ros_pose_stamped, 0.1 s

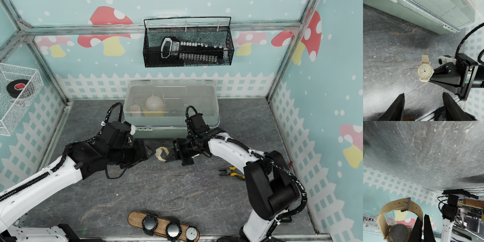R 282 -22 146, -5 78 -62, -91 -29 -29, 3. L 267 48 215, 43 -54 -73, 4 -79 61, 51. Camera -120 -71 886, 62 -1 -78, -1 -100 0
right_pose: {position: {x: 0.2824, y: -0.0217, z: 0.1462}, orientation: {x: -0.761, y: 0.481, z: 0.254, w: 0.353}}
right_gripper: {position: 0.0025}
left_pose: {position: {x: 0.2667, y: 0.0477, z: 0.2150}, orientation: {x: 0.924, y: 0.092, z: 0.200, w: 0.312}}
left_gripper: {position: 0.0512}

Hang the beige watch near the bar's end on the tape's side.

right_gripper: {position: 0.0000}
left_pose: {position: {x: 0.2708, y: 0.0459, z: 0.2137}, orientation: {x: 0.930, y: 0.082, z: 0.174, w: 0.314}}
left_gripper: {position: 0.0500}
